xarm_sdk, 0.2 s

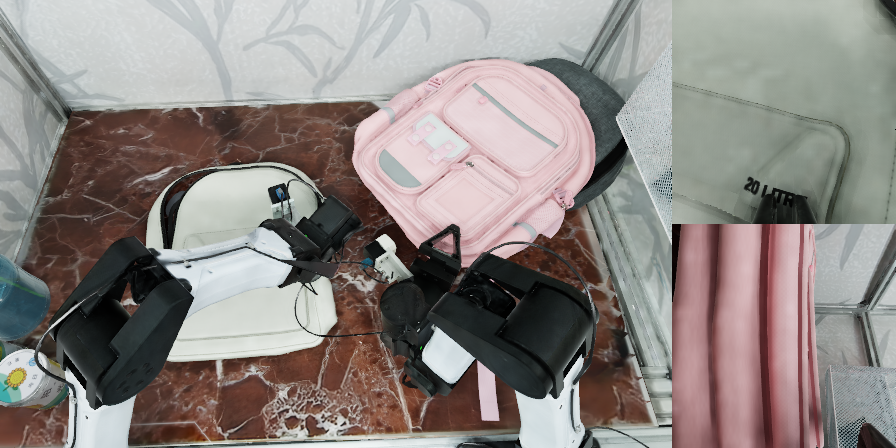R 326 -212 100, 85 -53 -5, 5 -1 100, 83. L 374 54 29, 56 20 -80, 32 -95 -1, 9. Camera -7 -26 789, 48 0 -87, -4 -100 -2
right.set_servo_cartesian([326.0, -211.8, 100.2, 92.7, 0.7, 57.9])
right.set_gripper_position(757)
left.set_servo_cartesian([373.9, 53.6, 28.6, -179.5, -36.5, 18.5])
left.set_gripper_position(80)

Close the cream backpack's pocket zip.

right.set_servo_cartesian([312.3, -204.6, 99.8, 95.1, 1.4, 58.5])
right.set_gripper_position(766)
left.set_servo_cartesian([349.3, 49.2, 31.1, -179.0, -34.3, 15.3])
left.set_gripper_position(40)
